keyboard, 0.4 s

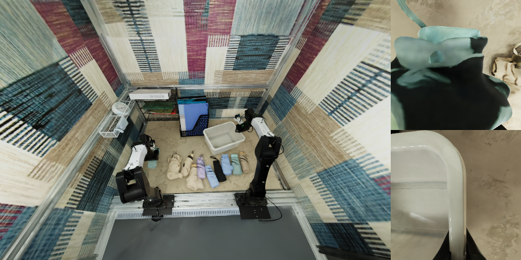R 350 768 610, -24 93 29, 93 13 35, 14. L -316 791 369, -1 99 14, 100 0 6, 47. Camera 889, -1 78 63, 100 1 0

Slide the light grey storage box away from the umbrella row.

R> d48 w2 e4 x14 L> a9 r31 w29 i1 e1 x14
